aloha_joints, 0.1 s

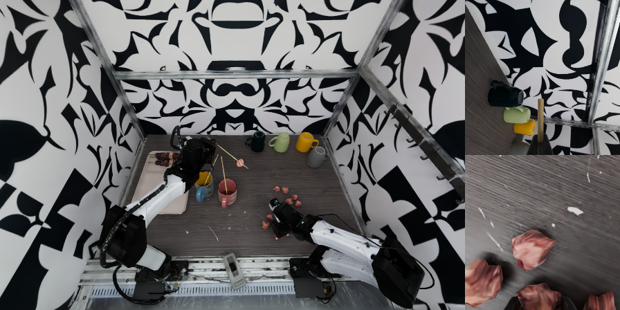R joints 42 61 22 -27 8 16, 175 -177 18, 38 17 -91, 41 -91 1, 37. L joints -26 86 64 9 -7 -86, 445 105 280, 91 -33 -25, 20 -18 96, 3. Camera -128 41 909, 62 -2 -78, -2 -100 1
[-0.454, 1.506, 1.114, 0.156, -0.121, -1.494, 0.03, 0.734, 1.066, 0.378, -0.480, 0.135, 0.280, 0.39]

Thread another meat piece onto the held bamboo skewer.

[-0.454, 1.506, 1.114, 0.156, -0.121, -1.494, 0.00, 0.733, 1.083, 0.380, -0.472, 0.129, 0.281, 0.33]
